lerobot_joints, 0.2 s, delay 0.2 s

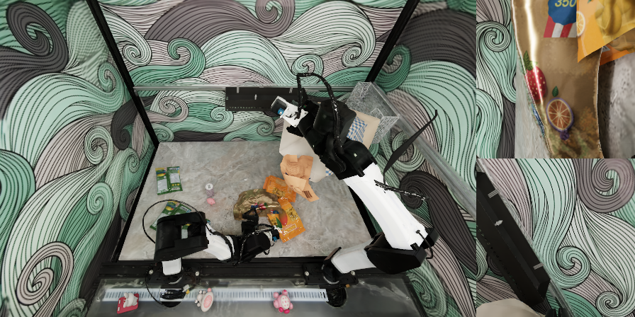R joints 36 83 109 -28 26 -60, 361 -117 548, 98 19 -3, 12 -47 87, 3. L joints -78 102 34 26 -56 43, 201 -12 75, 89 -25 -37, -40 -7 -91, 92. Camera -153 60 887, 65 0 -76, 0 -100 0
{"right_j1.pos": 36.3, "right_j2.pos": 83.0, "right_j3.pos": 108.5, "right_j4.pos": -27.7, "right_j5.pos": 25.9, "right_j6.pos": -59.8, "right_grip.pos": 4, "left_j1.pos": -78.5, "left_j2.pos": 101.8, "left_j3.pos": 34.4, "left_j4.pos": 25.7, "left_j5.pos": -56.5, "left_j6.pos": 43.4, "left_grip.pos": 96}

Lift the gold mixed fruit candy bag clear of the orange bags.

{"right_j1.pos": 36.3, "right_j2.pos": 83.0, "right_j3.pos": 108.5, "right_j4.pos": -27.7, "right_j5.pos": 25.9, "right_j6.pos": -59.8, "right_grip.pos": 0, "left_j1.pos": -71.9, "left_j2.pos": 109.3, "left_j3.pos": 38.0, "left_j4.pos": 35.1, "left_j5.pos": -50.0, "left_j6.pos": 50.5, "left_grip.pos": 95}
